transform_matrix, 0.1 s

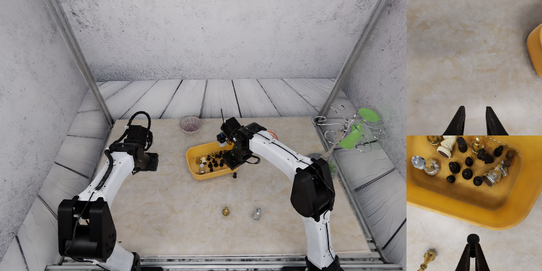R 387 -57 116, 18 11 -98, 56 -83 1, 8. L 370 278 144, 42 -3 -91, -7 -100 0, 24. Camera -122 55 887, 66 1 -76, 0 -100 -1
right matrix: 0.809 0.561 0.176 0.387 0.550 -0.828 0.108 -0.057 0.206 0.010 -0.978 0.116; gripper: 0.008
left matrix: 0.906 -0.071 0.417 0.370 -0.067 -0.997 -0.025 0.278 0.418 -0.005 -0.908 0.144; gripper: 0.024

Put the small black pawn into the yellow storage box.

right matrix: 0.793 0.562 0.236 0.448 0.539 -0.827 0.158 -0.035 0.284 0.001 -0.959 0.116; gripper: 0.000
left matrix: 0.906 -0.071 0.418 0.370 -0.066 -0.997 -0.025 0.278 0.418 -0.005 -0.908 0.144
